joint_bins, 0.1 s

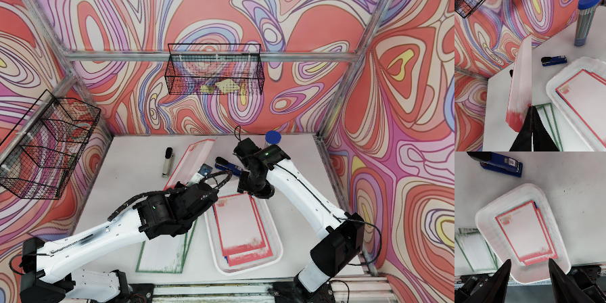R joints 33 95 96 -82 2 45, 278 -134 201, 16 6 -99, -20 -98 -9, 59. L joints -64 80 78 -50 -48 -14, 264 61 273, 84 -2 -54, -29 -86 -43, 1. Camera -99 -41 883, 64 -1 -77, -1 -100 0

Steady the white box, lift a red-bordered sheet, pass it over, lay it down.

134 126 112 135 134 116 185 143 118 117 132 130 133 0
